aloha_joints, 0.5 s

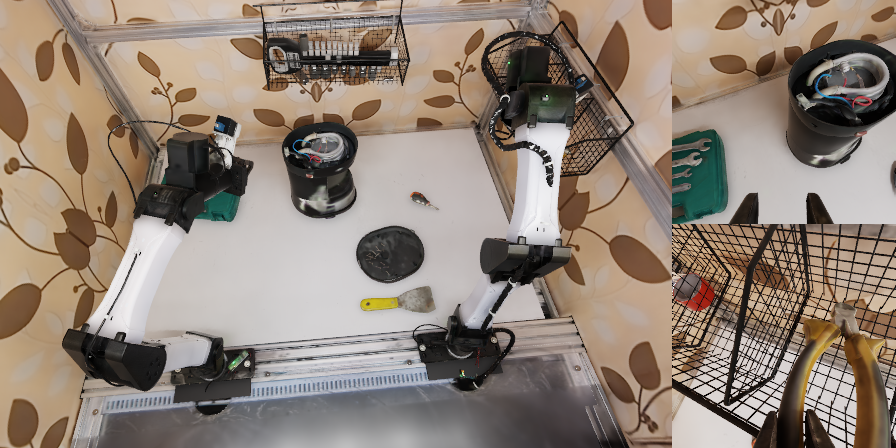R joints -10 99 133 -87 30 53, 344 -446 389, 43 -57 -70, -89 -39 -23, 16. L joints -19 72 81 -42 6 4, 355 173 337, 76 -35 -54, -42 -91 0, 27. Camera -190 -1 956, 52 -2 -86, -8 -100 -2
[-0.329, 1.263, 1.421, -0.739, 0.109, 0.067, 0.29, -0.177, 1.731, 2.327, -1.527, 0.528, 0.918, 0.17]

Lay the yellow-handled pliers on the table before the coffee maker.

[-0.329, 1.263, 1.421, -0.739, 0.109, 0.067, 0.29, -0.109, 1.718, 2.411, -1.585, 0.579, 0.882, 0.00]
